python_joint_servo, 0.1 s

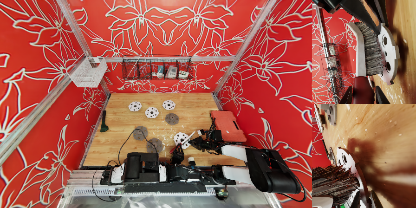R joints -2 78 13 0 -49 34, 209 -185 27, 32 75 -58, -25 -52 -81, 16. L joints -89 121 44 55 -69 76, 165 -84 76, 94 -31 -15, -11 16 -98, 30. Camera -60 64 791, 64 1 -76, 0 -100 -1
right.servo_j([-0.040, 1.368, 0.224, 0.005, -0.853, 0.586])
right.gripper.move(0.016)
left.servo_j([-1.552, 2.116, 0.764, 0.955, -1.200, 1.326])
left.gripper.move(0.030)

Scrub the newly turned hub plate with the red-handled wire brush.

right.servo_j([-0.035, 1.368, 0.231, -0.004, -0.850, 0.582])
right.gripper.move(0.011)
left.servo_j([-1.650, 2.008, 0.642, 0.760, -1.330, 1.152])
left.gripper.move(0.000)
